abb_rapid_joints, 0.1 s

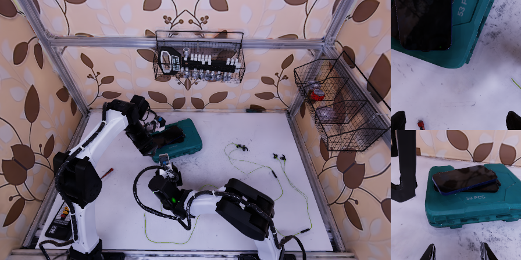R joints 63 114 60 27 48 20, 329 72 111, 93 19 -31, 21 -98 2, 37. L joints -18 117 113 -79 5 31, 397 159 157, 11 -12 -99, -76 -65 -1, 92. Camera -118 -47 890, 64 0 -77, 1 -100 0
T_ROB_R: MoveAbsJ [63.3,114.0,60.0,26.8,48.4,19.7], vmax, fine, tool0;
T_ROB_R: g_MoveTo 37.0;
T_ROB_L: MoveAbsJ [-18.2,116.5,113.0,-78.8,5.1,31.2], vmax, fine, tool0;
T_ROB_L: g_MoveTo 91.7;

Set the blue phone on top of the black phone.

Stop;
